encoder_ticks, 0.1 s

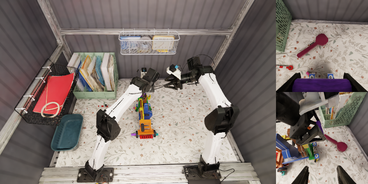R joints 5 118 124 -68 -55 -56, 446 -125 291, 18 84 -51, 98 -20 0, 46. L joints -39 126 133 -61 -27 -31, 465 15 236, 67 1 -74, 2 -100 0, 71. Camera -107 67 894, 63 -1 -78, -2 -100 0
2108,3387,3461,1277,1420,1406,46,1600,3481,3558,1349,1744,1692,71

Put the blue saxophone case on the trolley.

2107,3398,3474,1264,1418,1399,46,1596,3503,3591,1354,1746,1709,30
